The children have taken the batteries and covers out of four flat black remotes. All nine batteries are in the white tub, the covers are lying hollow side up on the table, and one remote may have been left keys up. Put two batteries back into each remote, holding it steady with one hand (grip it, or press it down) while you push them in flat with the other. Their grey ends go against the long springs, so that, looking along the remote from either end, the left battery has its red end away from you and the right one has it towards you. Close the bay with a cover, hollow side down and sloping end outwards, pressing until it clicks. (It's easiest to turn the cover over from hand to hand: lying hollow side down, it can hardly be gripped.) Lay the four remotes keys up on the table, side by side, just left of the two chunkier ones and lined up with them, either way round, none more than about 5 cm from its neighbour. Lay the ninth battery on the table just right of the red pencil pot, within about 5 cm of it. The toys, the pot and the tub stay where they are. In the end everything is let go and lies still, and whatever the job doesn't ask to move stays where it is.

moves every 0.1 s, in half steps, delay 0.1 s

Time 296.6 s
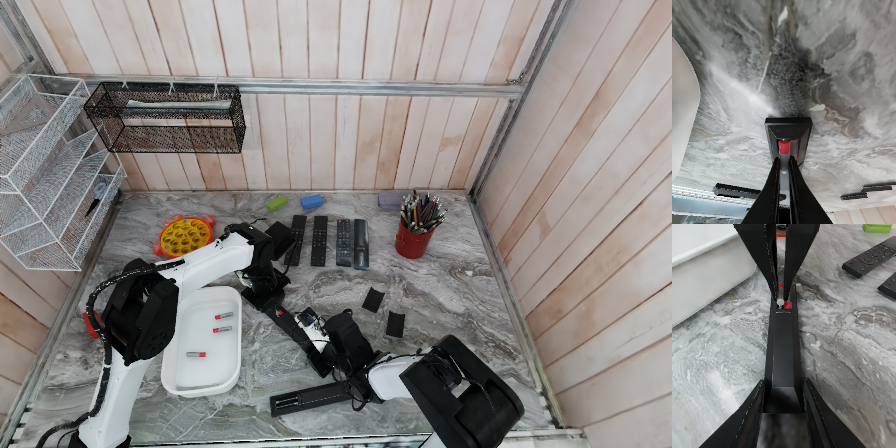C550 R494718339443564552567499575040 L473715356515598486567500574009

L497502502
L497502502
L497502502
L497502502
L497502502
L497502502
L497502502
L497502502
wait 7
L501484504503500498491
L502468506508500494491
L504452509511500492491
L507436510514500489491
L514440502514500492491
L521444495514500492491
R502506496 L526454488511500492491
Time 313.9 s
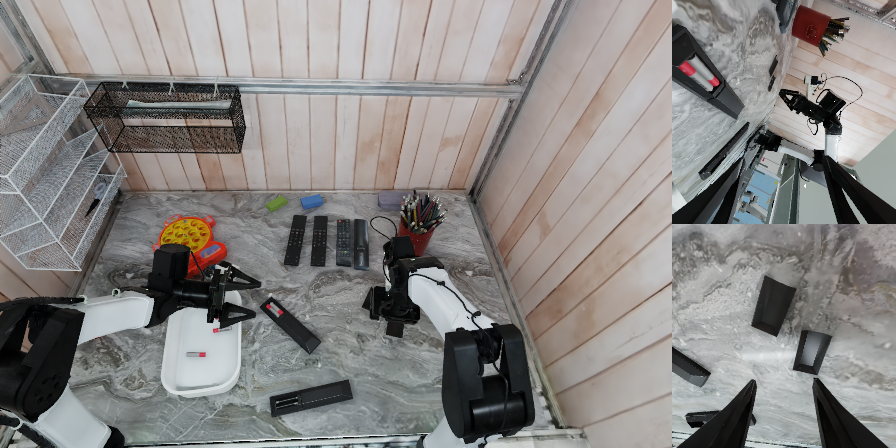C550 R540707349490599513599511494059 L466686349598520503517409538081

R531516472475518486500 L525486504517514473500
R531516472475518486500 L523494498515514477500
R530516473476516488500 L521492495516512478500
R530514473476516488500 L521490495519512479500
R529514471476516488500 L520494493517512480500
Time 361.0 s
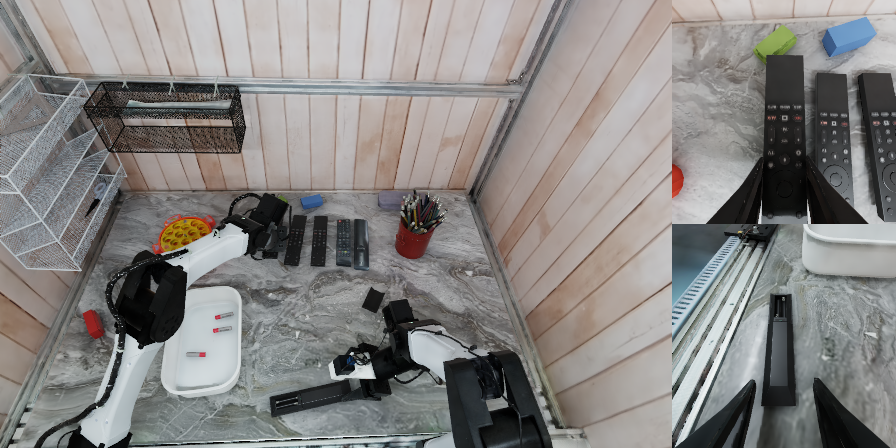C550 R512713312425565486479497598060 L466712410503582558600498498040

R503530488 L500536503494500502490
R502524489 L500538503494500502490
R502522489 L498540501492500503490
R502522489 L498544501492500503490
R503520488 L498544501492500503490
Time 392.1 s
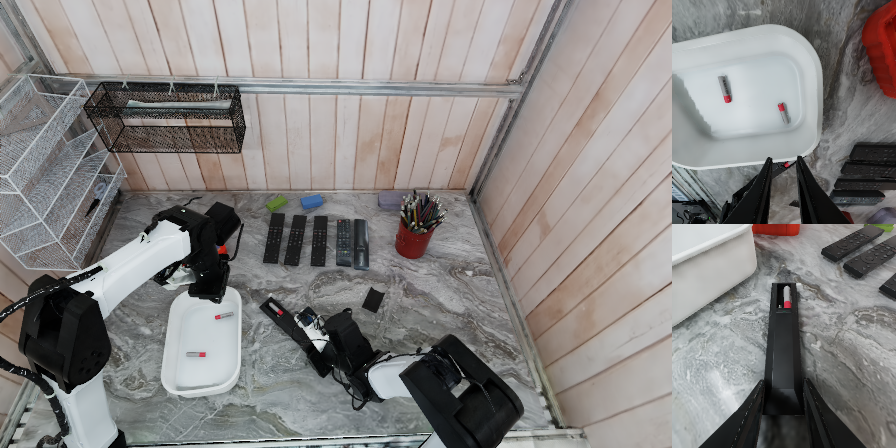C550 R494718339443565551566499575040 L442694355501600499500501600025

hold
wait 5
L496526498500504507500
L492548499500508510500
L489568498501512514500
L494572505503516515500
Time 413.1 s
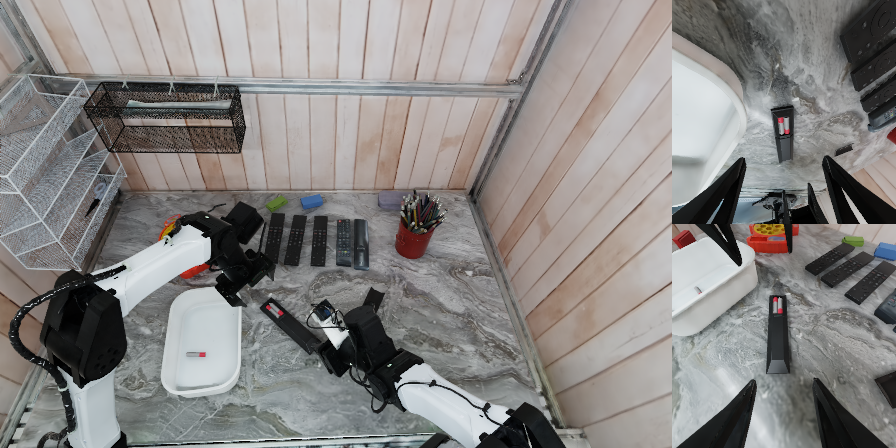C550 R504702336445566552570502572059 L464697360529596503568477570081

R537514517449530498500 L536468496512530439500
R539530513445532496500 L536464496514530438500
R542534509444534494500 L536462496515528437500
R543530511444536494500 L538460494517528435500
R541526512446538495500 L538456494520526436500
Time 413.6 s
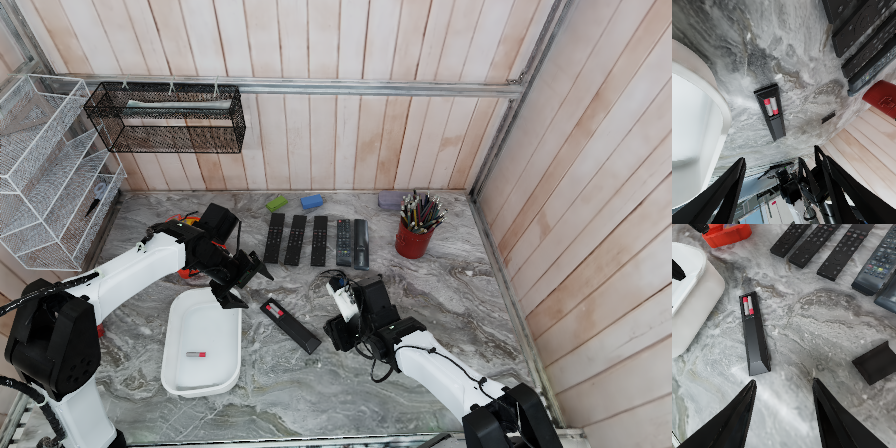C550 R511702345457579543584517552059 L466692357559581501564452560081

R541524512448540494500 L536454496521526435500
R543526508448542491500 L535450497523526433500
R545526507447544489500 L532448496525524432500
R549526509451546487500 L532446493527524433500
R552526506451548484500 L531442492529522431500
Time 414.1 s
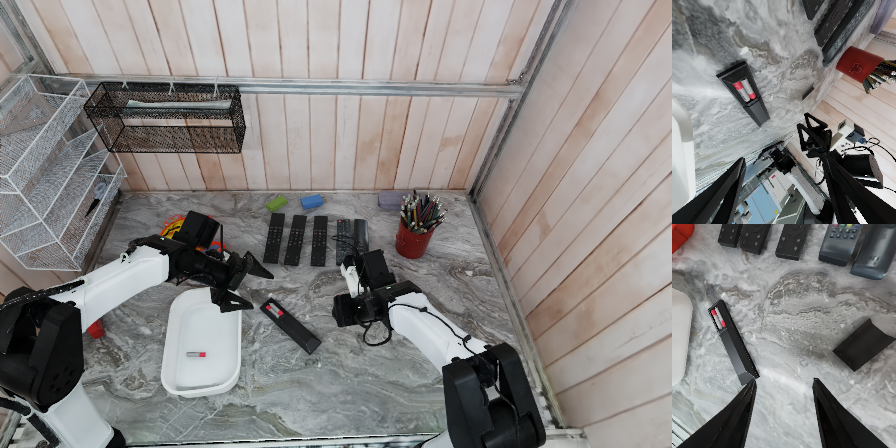C550 R516703352466588533593525529059 L468688355579561500551432553081

R554526505453548483500 L530442490532522432500
R555526504453550480500 L529444489532520432500
R555526504455550479500 L524460492532518432500
R556524501456550478500 L519472496533518433500
R545520487464538482500 L514470502531516447500
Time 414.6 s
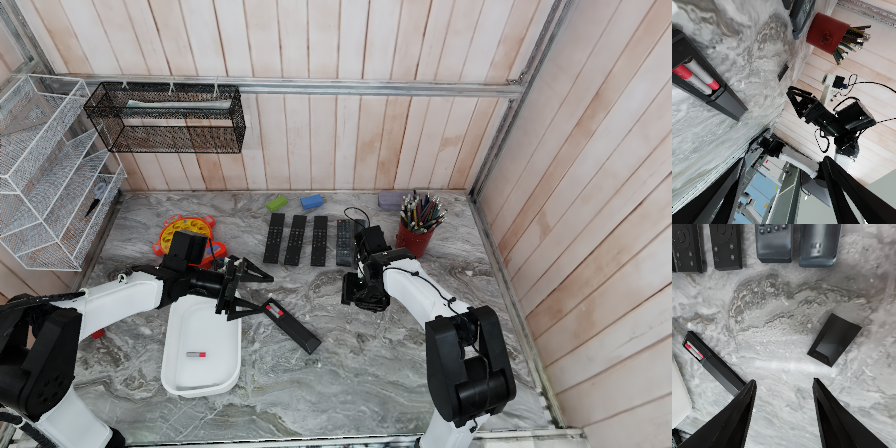C550 R523706361480596520598521494059 L471685351596529501526413543081

R545518484466536481500 L511478504530514450500
R543518481469534481500 L506486501530514453500
R540516490469534481500 L502496496528512457500
R535516484473526483500 L500490493525512467500
R535516480475522483500 L497480490525512474500
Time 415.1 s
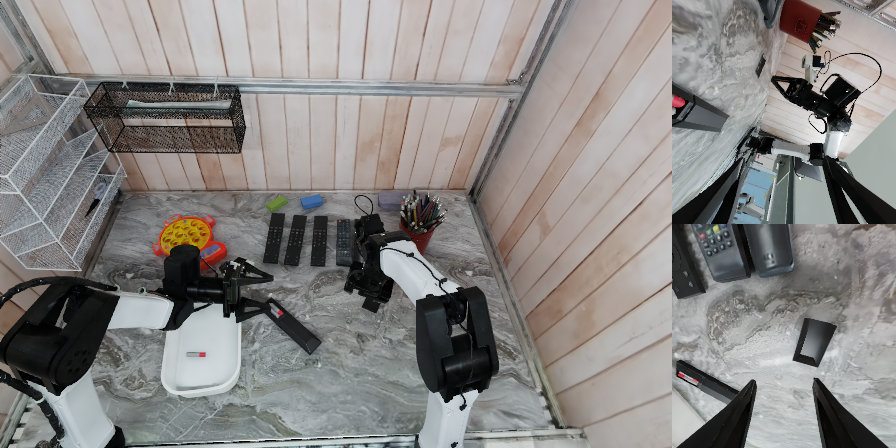C550 R527707364489599512596514475059 L473687353600507501506407536081

R533514478475520483500 L495480486523510483500
R534514482477522482500 L494486485517508490500
R534514485477522482500 L494498485514508495500
R534514482477522482500 L495504486509508496500
R532512479477520485500 L495506486509506496500
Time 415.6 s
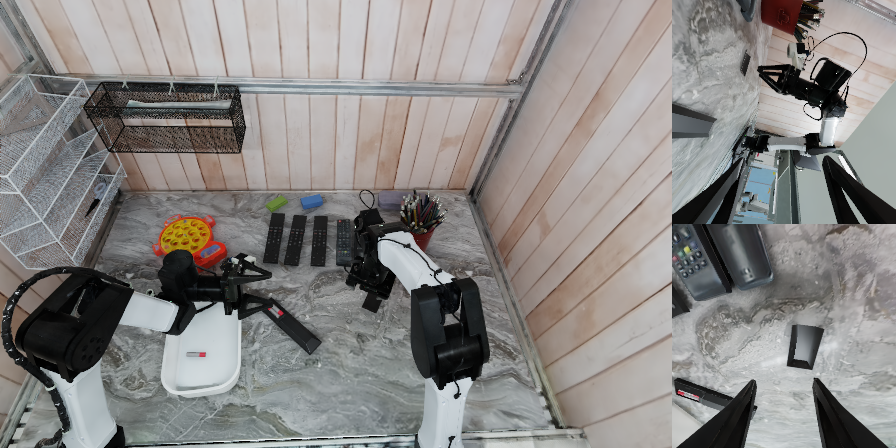C550 R529708366494600508593508464059 L473683353600501499501405531081

R528512474481514487500 L494508489508506497500
R526512471482510489500 L497506492506504498500
R522510469483506487500 L500500497507502500500
R520510470484506489500 L500498500506500498500
R520510473484504489500
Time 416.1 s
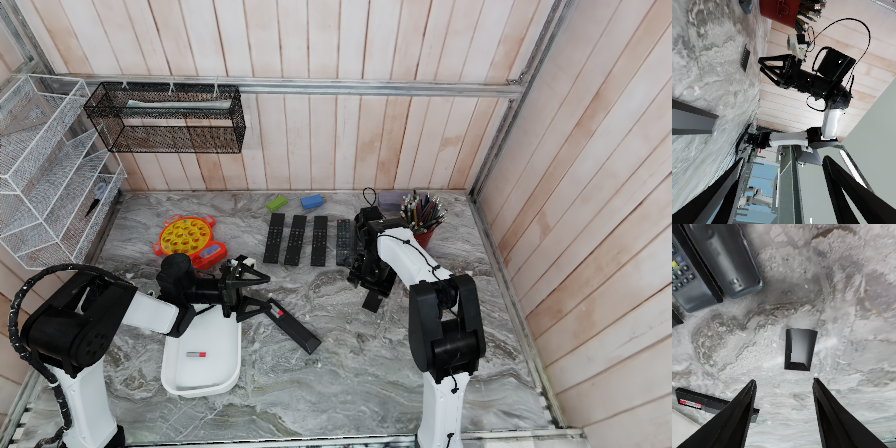C550 R531708367496600507592506460059 L472684352600500497501404528081

R520510473486504491500
R517510475486504491500
R511506482488502494500
R508502487493502498500
R504500495
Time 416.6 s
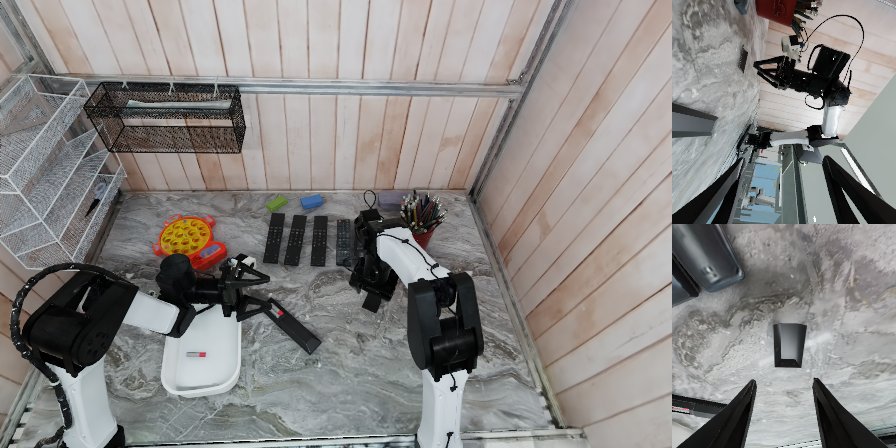C550 R533709364500600500591500459059 L472684352600499497500403526081

hold
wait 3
R502514499
R503528500500502500500
R506538501
R502532503
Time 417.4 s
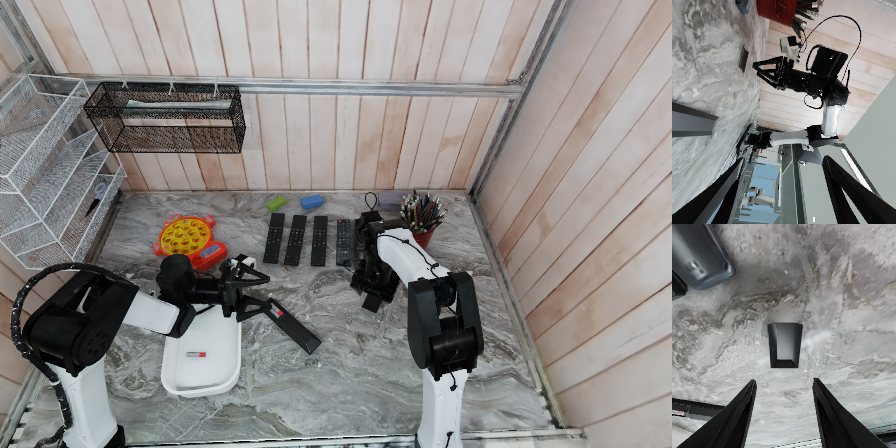C550 R534711363501600499591499458059 L472684352600499497500404527081

R501532504
R501532504
R500534503
R500534503
R500530503
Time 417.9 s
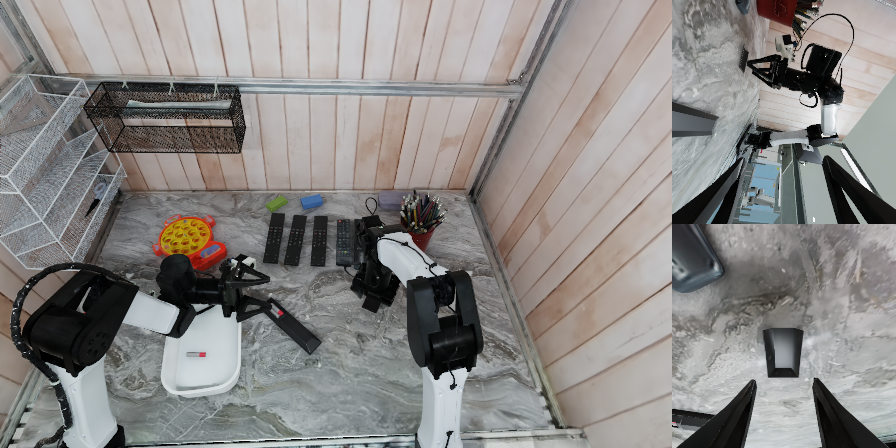C550 R534714363500600499590499457059 L472684352600499497500404527081

R500528503
R500530503
R501526502
R501522502
R501516502
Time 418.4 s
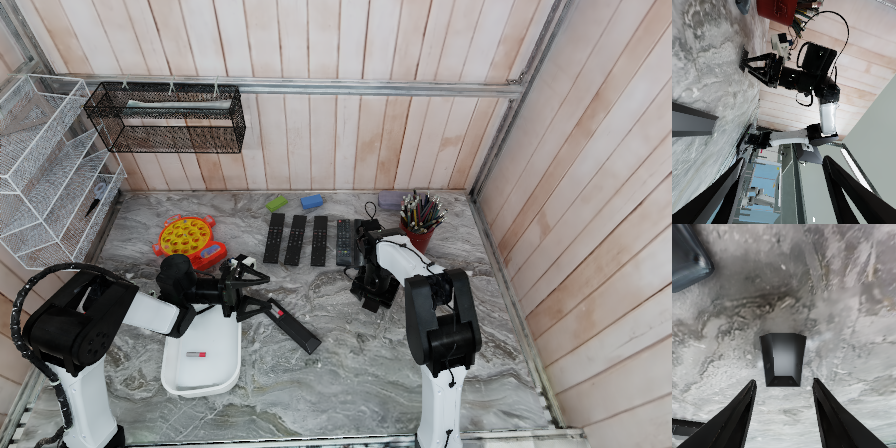C550 R534717363500600499590499457059 L472684352600499497500404527081

R500514500
R500514500
R500514500
R500512500
R500508500
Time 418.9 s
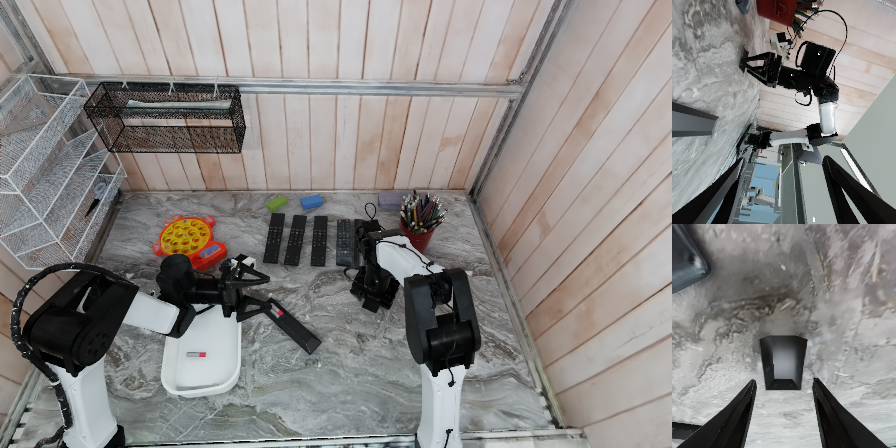C550 R534718363500600499590499457059 L472684352600499497500404527081

hold
hold
hold
hold
hold
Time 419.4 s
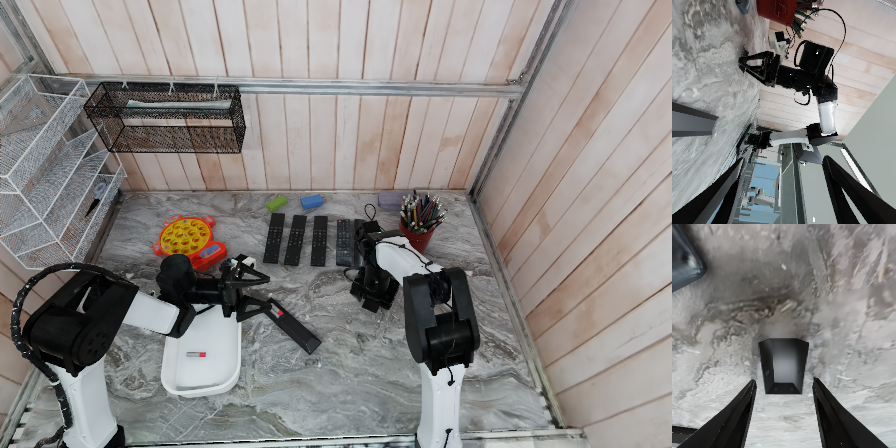C550 R534719363500600499590499457059 L472684352600499497500404527081

R500500497500500500475
R502500499500500500475
R500500500500500500486
R500498500500500500494
R500498500500500500494
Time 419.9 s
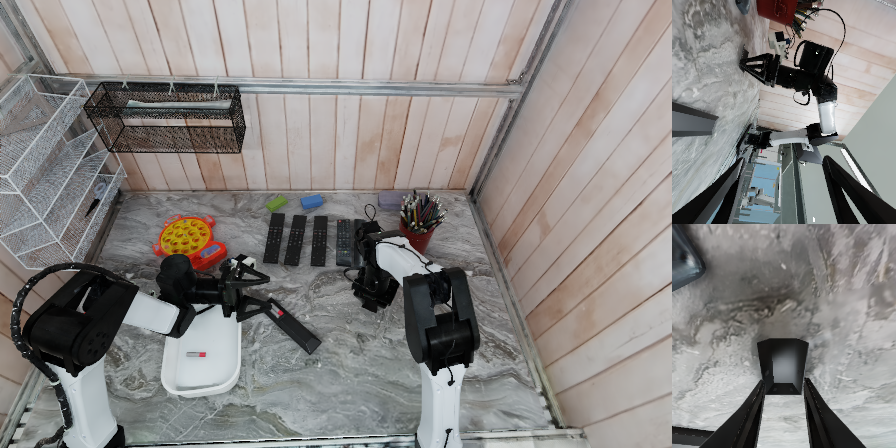C550 R534719363500600499590499457040 L472684352600499497500404527081

R500498500500500500494
R500478500500500500504
R500456500
R500442500
R500432503
R490430503510492507500
R482428499516482515500
R473432500524470522500
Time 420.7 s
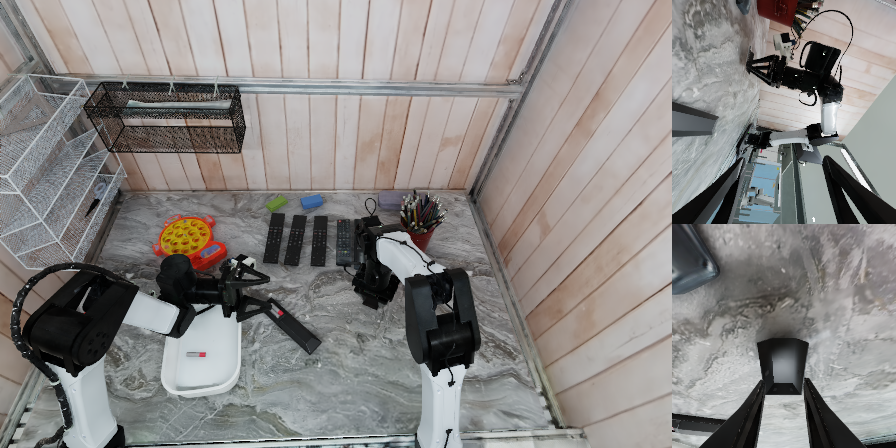C550 R534714363500600499591499458040 L472684352600499497500404527081

R466444501529462529500
R462458503531456529500
R458464511535454531500
R455462516540452530500
R451458521543450531500
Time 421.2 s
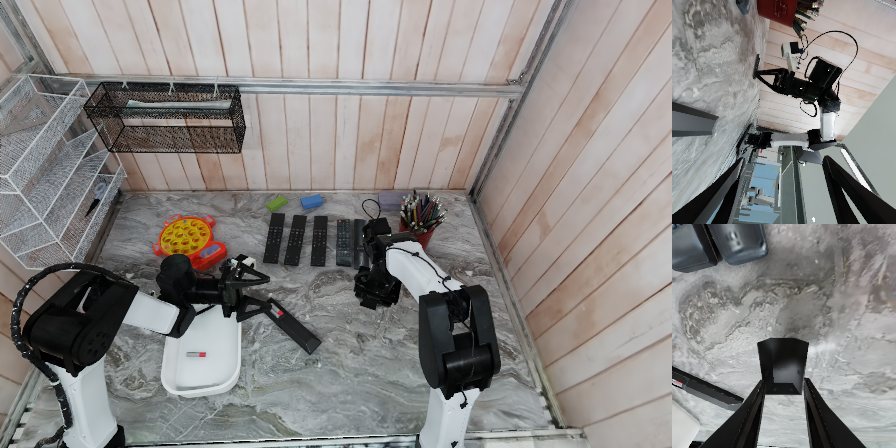C550 R531709360487599509596514477040 L472684352600499497500404527081

R451456524544450530500
R449454525547450530500
R451454524549450529500
R449452522550450528500
R449448525552450526500
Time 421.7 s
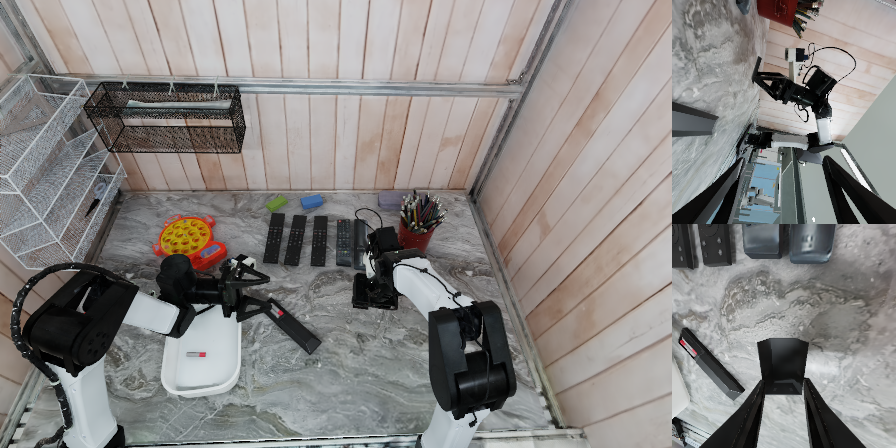C550 R525708360469593521595530509040 L472684352600499497500404527081

R448446524553450525500
R448446524556450526500
R449446522558450525500
R449442522558452525500
R448440524559452523500
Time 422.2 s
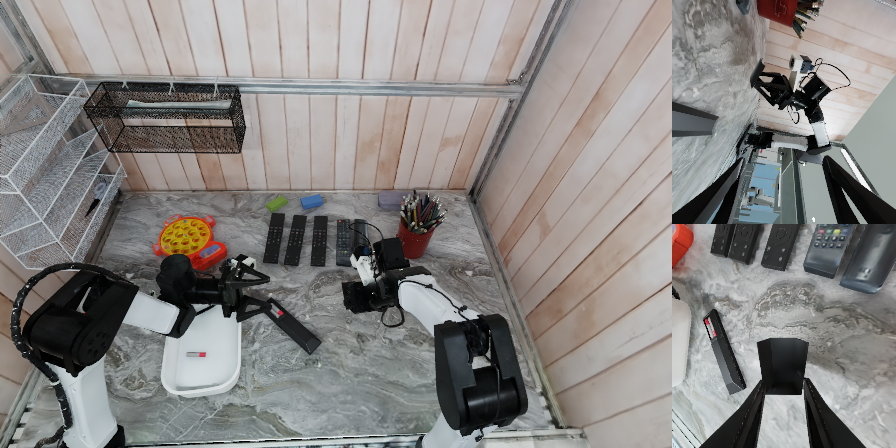C550 R520707359455584529587534536040 L472684352600499497500404527081

R449436522561452522500
R448436521563452521500
R450434520564452520500
R449434518564452520500
R450432517566454519500
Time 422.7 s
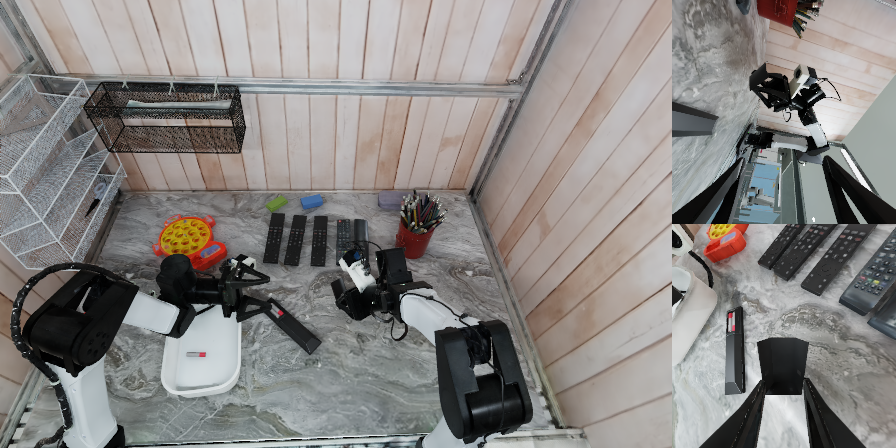C550 R513705360440571536571527565040 L472684352600499497500404527081

R449432515566454519500
R449432512567454517500
R448430511569454519500
R450432510567454517500
R450436507567454517500
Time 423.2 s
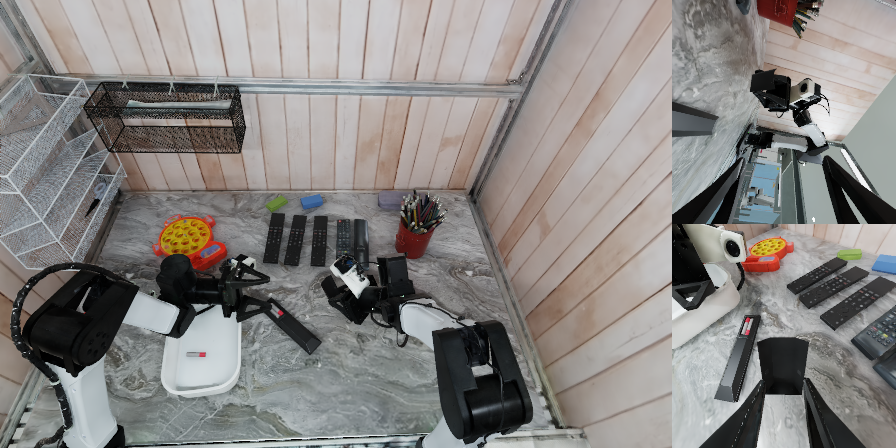C550 R509702361429558540555511583040 L472684352600499497500404527081

R452440506566456516500
R451450501565456514500
R450452497565458514500
R449450495567458513500
R450448492567458513500
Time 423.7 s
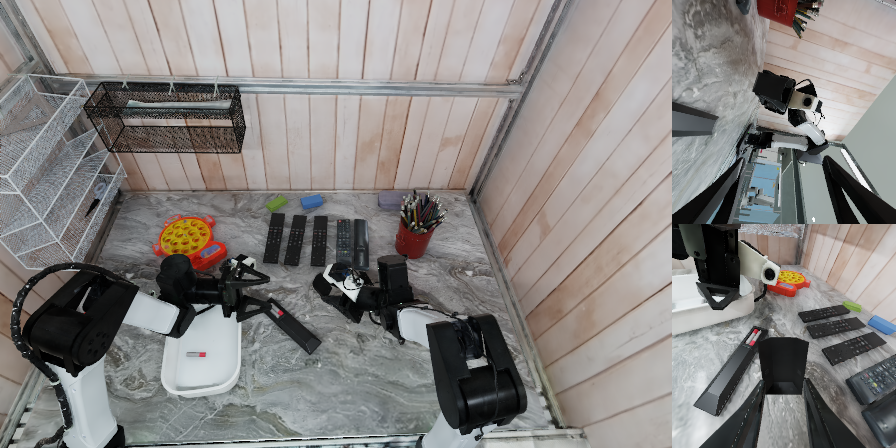C550 R503699362419542540538487592040 L472684352600499497500404527081

R452448493568458512500
R454448492568458512500
R453452487568460512500
R452452486567460510500
R454452484567462510500
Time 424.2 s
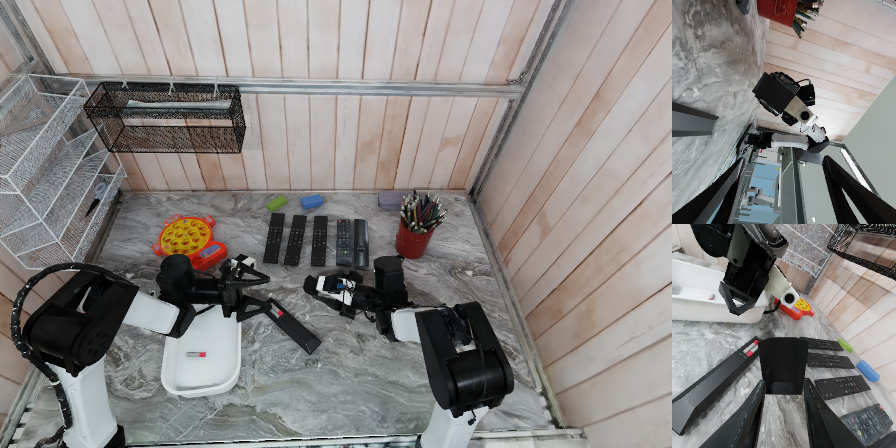C550 R496696362410527534520456588040 L472684352600499497500404527081

R457452485568462512500
R458450486568464512500
R459450488570464511500
R457446489573464511500
R457444492574466513500
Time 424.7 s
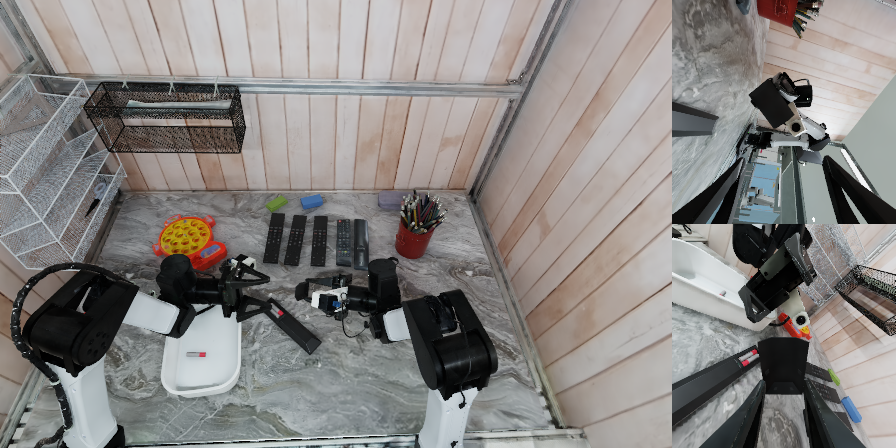C550 R491694361404516525508432573040 L472684352600499497500404527081

R457448489573466511500
R461452487568468512500
R465454486563472511500
R471458487557474510500
R472460486553476508500
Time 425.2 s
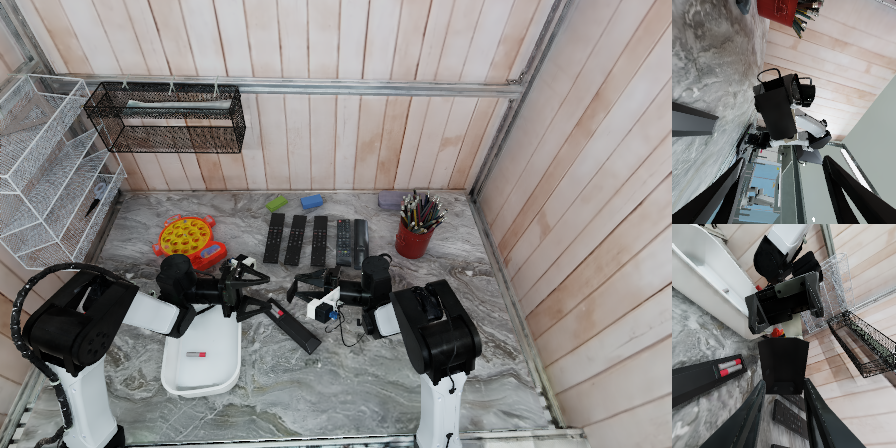C550 R485691360401506515502413549040 L472684352600499497500404527081

R472462486552478509500
R471464487550478508500
R476472488539482506500
R483474490529486506500
R488476491521488505500
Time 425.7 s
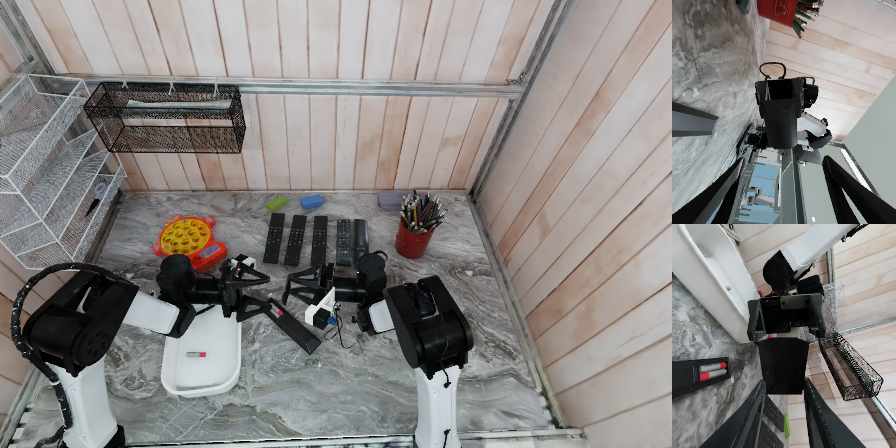C550 R482688360400502508501405532040 L472684352600499497500404527081

R490480493516490505500
R490480493515492504500
R490482493512492503500
R492484493510494503500
R495488496507496502500
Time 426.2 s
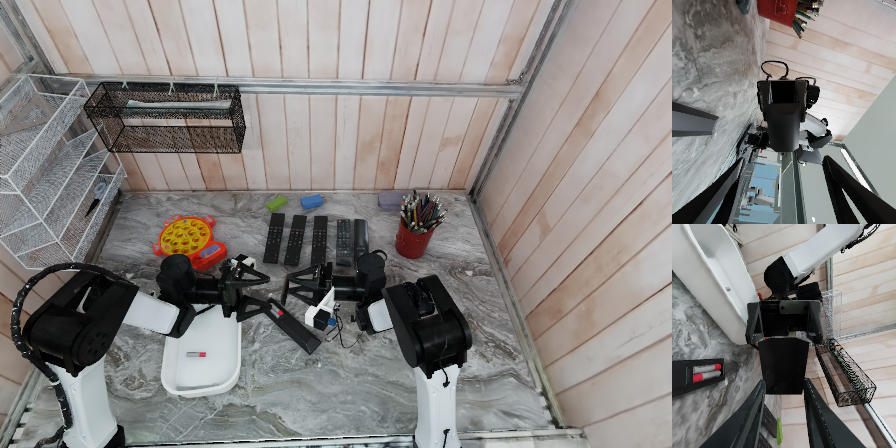C550 R482687359400501505501404527040 L472684352600499497500404527081

R499492498
hold
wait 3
L517496503
L529494506
L536492508
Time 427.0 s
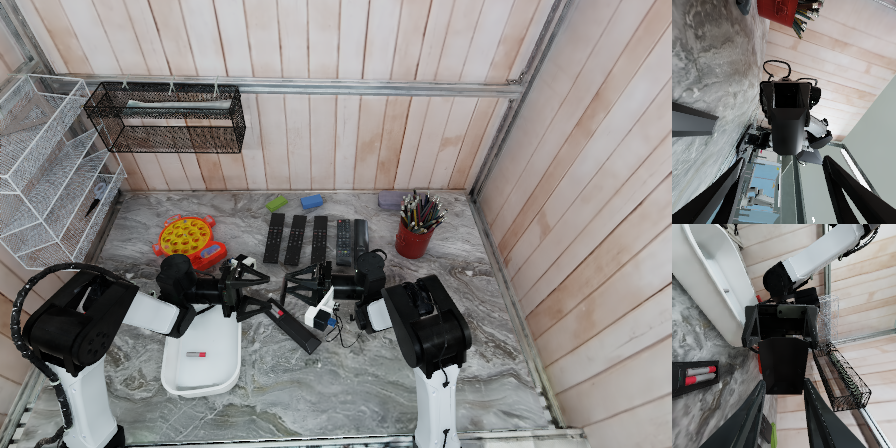C550 R481685359400500503501403524040 L473684352600499497500404527081

L536490511
L532490509
L529492509
L528492507
L528492504
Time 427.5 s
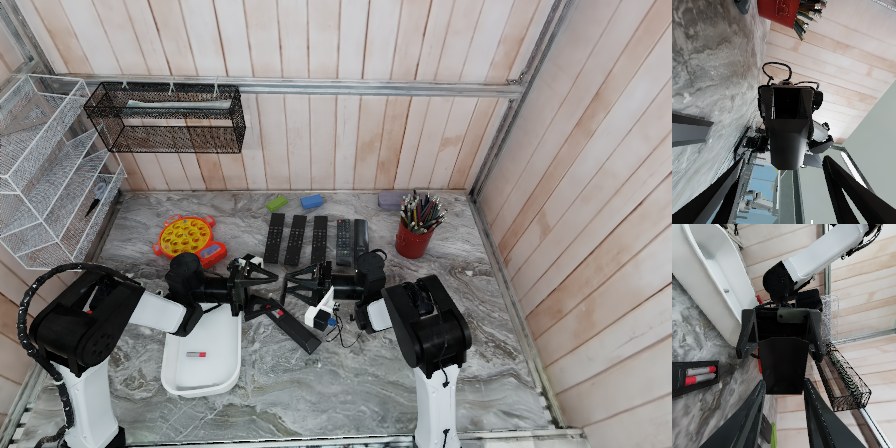C550 R481685359400500503501403524040 L477684353600500498501404528081

L524490505
L524490505
L522490506
L518488504
L515490504
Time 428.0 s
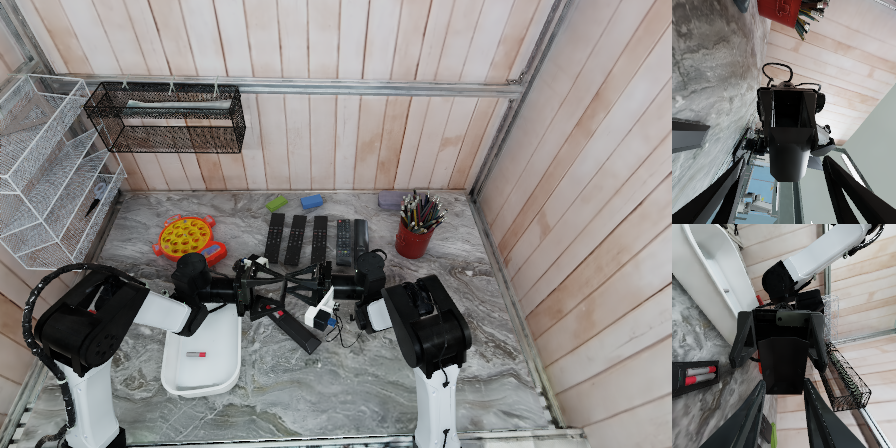C550 R481685359400500503501403524040 L480685353600500498501404529081

L512490503504502499460
L512488503504502499460
L511488502504502499470
L510492500503502500491
L509494498503502500494
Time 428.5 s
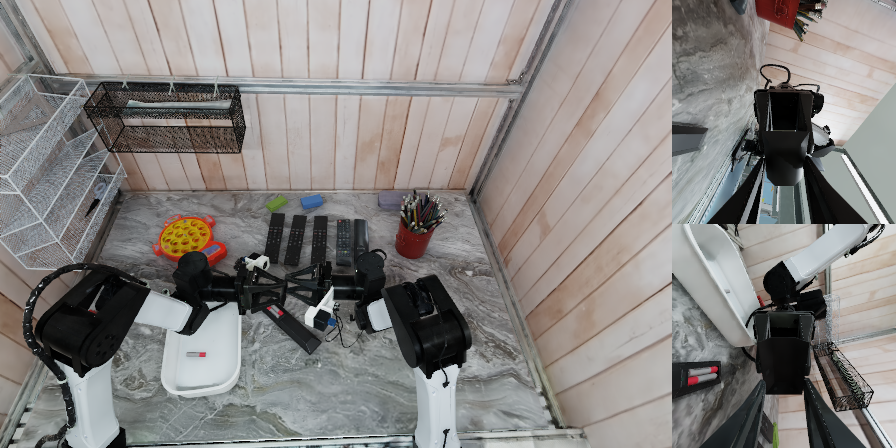C550 R481686359400500503501403525040 L481684353600500498501404528040

L509494498503502500494
L508494497502502499494
R498498497 L505494496502502499504
R496498498 L505494496
R498498497 L505494496
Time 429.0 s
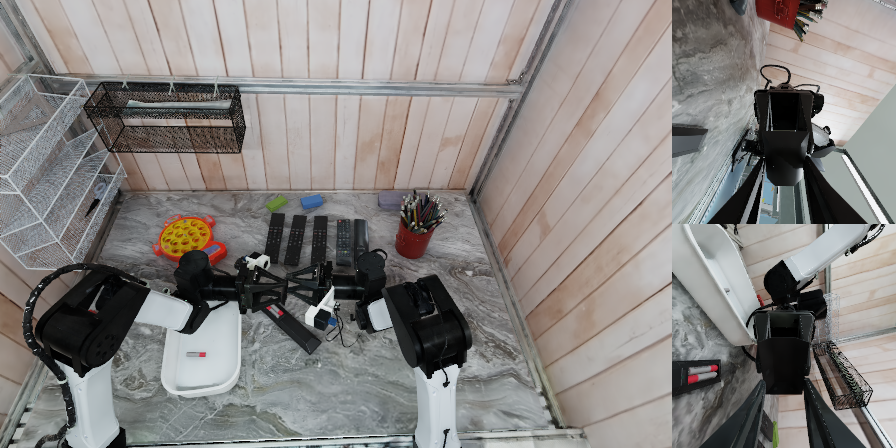C550 R482686359400500504501403525040 L481684354600500498501404528040

R498498497 L505494496
R498498497 L505496496
R498498497 L505496496
R498498497 L505496496
R498498497 L505496496
R498498497503498500536 L505494496
R498498497503498500536 L505494496
R499498498503498500522 L499496498
R502500503 L487496509
R504500505 L487496509
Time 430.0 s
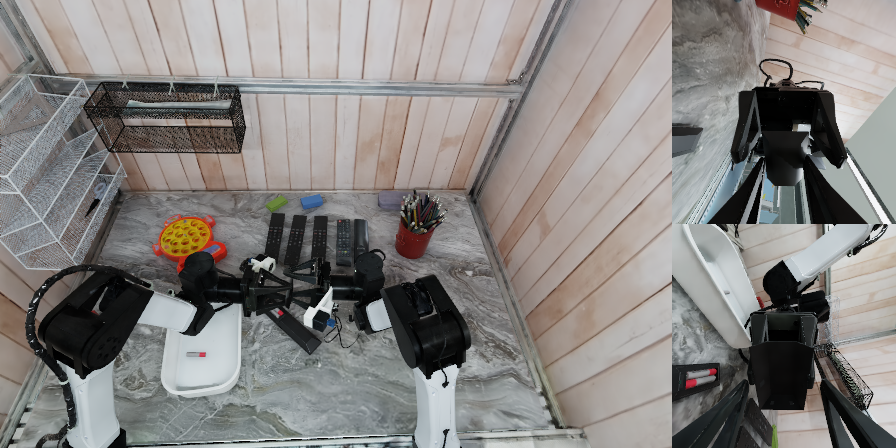C550 R480686358400500503501403525075 L484684352600500495502404528040

R504500505 L489496508
R514500505 L480496507
R521502502 L475498503
R532502499 L466498501
R543504498 L458498494
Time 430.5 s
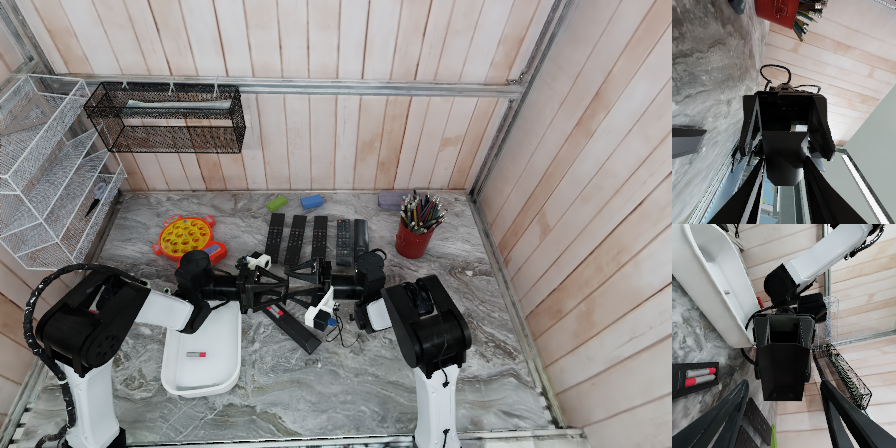C550 R481685359400499502501403524075 L481684354600500498501404528040

R545504494 L456500488
R544504490 L458498484
R537510480486502495491 L467504485497506512500
R534516475476508491491 L472510486493506525500
R523522471463512487494 L483516487490504537500
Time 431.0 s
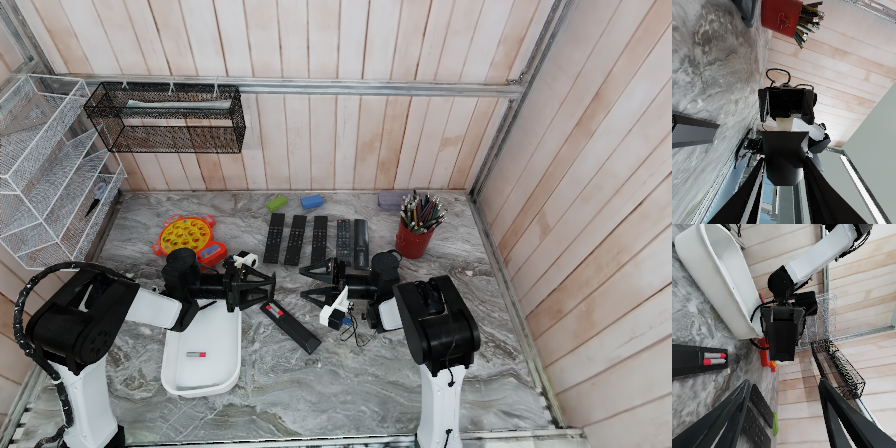C550 R490686359400500505501403526069 L473685356600503500503404529040

R514528475457516485500 L492528489483502545500
R509540481448522484500 L498548487475498551500
R505548484444526482500 L496562481468494558500
R505550484443528483500 L495562476468492561500
R501550482441528484500 L497554472469494560500
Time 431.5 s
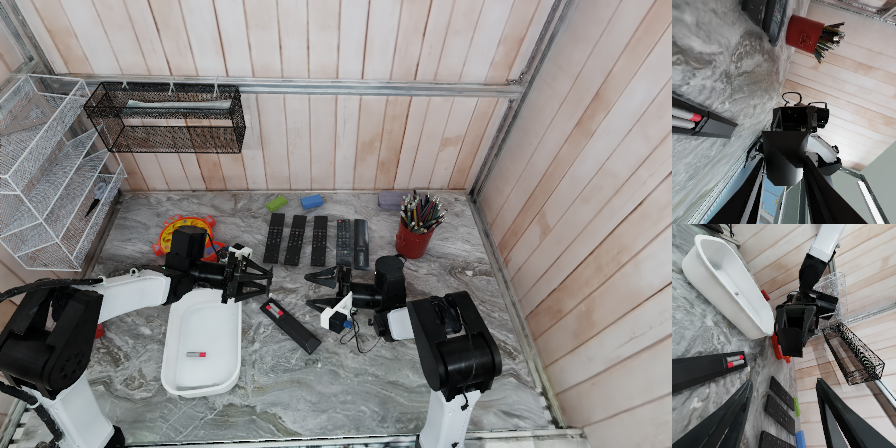C550 R492687355401509514498411546066 L472686359596527502525409534040

R500548480441530487500 L497546472474494559500
R503548480441532487500 L497540475475492558500
R503546480442532488500 L495542476475488558500
R504544482443534490500 L493544478475486558500
R504544482444536492500 L490546480475484558500
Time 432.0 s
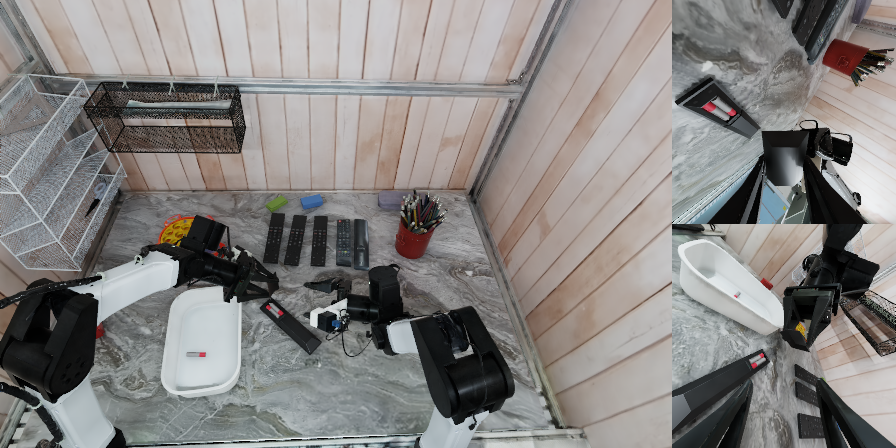C550 R492693352406521526503428570066 L473691359582557503550426545040

R505546479444536492500 L490548483474482559500
R506544481447538492500 L488554484472480560500
R507542482448540494500 L487558482473478562500
R507542482449542495500 L485558479473478562500
R510542483449542495500 L482556479476476562500
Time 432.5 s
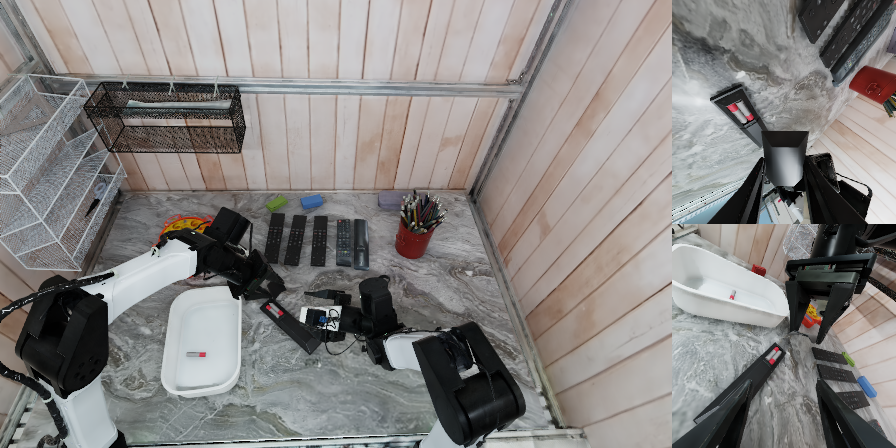C550 R491697349413533536516450585066 L475695360560580506565447555040

R510542483450544497500 L479552478478474561500
R513540483452546498500 L476552478479474563500
R511542482453546500500 L473550477480472564500
R513542483454548499500 L471548477482472563500
R514538485460546500500 L468552474484474559500
